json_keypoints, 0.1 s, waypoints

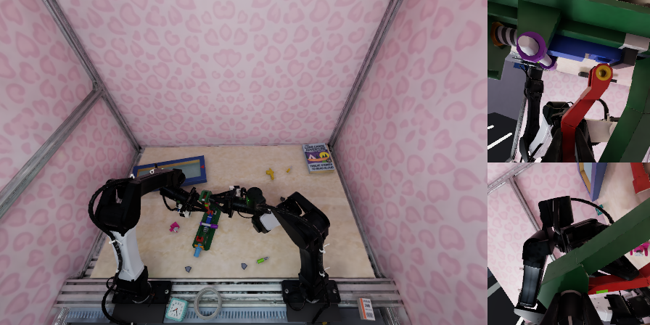R 301 57 159, 23 97 -1, -43 9 -90, 20. L 289 96 103, -29 -87 -41, 95 -21 -23, 13. Camera -114 -80 884, 64 1 -77, 0 -100 -2
{"right": {"points": [273.9, -59.9, 159.8, 309.8, 55.1, 176.8, 292.5, 58.8, 140.6]}, "left": {"points": [323.8, 199.6, 151.6, 304.9, 92.2, 99.1, 274.0, 98.9, 106.6]}}

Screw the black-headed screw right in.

{"right": {"points": [274.1, -59.7, 159.8, 309.6, 55.4, 176.0, 293.0, 58.9, 141.4]}, "left": {"points": [323.2, 199.8, 151.6, 298.9, 93.8, 99.8, 279.8, 97.9, 104.4]}}
